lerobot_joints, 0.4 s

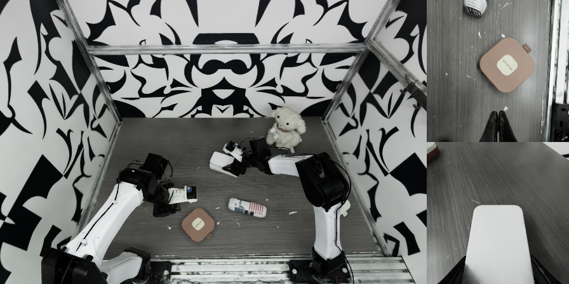R joints 24 121 70 7 -35 -28, 430 -9 49, 31 77 -56, 93 -37 1, 65. L joints -16 67 55 -67 22 68, 179 184 142, 2 -42 -91, -100 -6 1, 0. Camera -122 67 885, 63 -1 -78, -1 -100 1
{"right_j1.pos": 23.6, "right_j2.pos": 121.4, "right_j3.pos": 70.5, "right_j4.pos": 7.5, "right_j5.pos": -35.1, "right_j6.pos": -28.4, "right_grip.pos": 72, "left_j1.pos": -15.5, "left_j2.pos": 67.4, "left_j3.pos": 55.0, "left_j4.pos": -66.8, "left_j5.pos": 22.5, "left_j6.pos": 67.6, "left_grip.pos": 0}

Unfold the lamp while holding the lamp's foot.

{"right_j1.pos": 20.7, "right_j2.pos": 118.6, "right_j3.pos": 68.7, "right_j4.pos": 0.0, "right_j5.pos": -40.6, "right_j6.pos": -36.0, "right_grip.pos": 27, "left_j1.pos": -15.5, "left_j2.pos": 67.4, "left_j3.pos": 55.0, "left_j4.pos": -66.8, "left_j5.pos": 22.5, "left_j6.pos": 67.6, "left_grip.pos": 0}
